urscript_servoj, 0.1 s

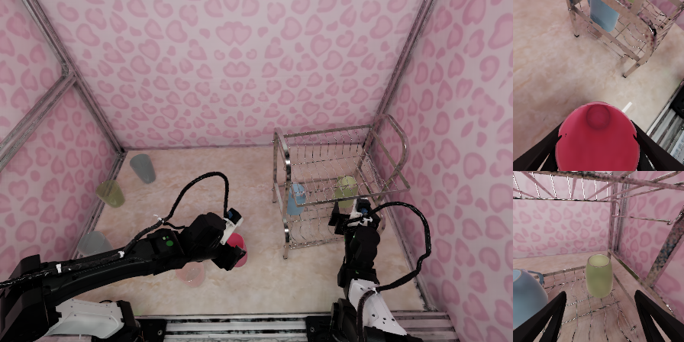R joints -12 50 7 38 -1 0, 308 -366 170, 98 -19 -10, -19 -98 1, 90. L joints -58 76 51 -25 -4 -16, 201 4 137, 39 -50 -77, -67 -73 13, 77. Camera -132 -77 875, 64 1 -76, -1 -100 -2
servoj([-0.2134, 0.8798, 0.1204, 0.6706, -0.0227, -0.0053]) # right
rq_move(9) # right
servoj([-1.0123, 1.3243, 0.8920, -0.4355, -0.0707, -0.2774]) # left
rq_move(45) # left

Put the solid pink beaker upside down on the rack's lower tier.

servoj([-0.2106, 0.6020, 0.1468, 0.2433, -0.0233, -0.0049]) # right
rq_move(7) # right
servoj([-0.9683, 1.2293, 0.8361, -0.3216, -0.0148, -0.4016]) # left
rq_move(155) # left
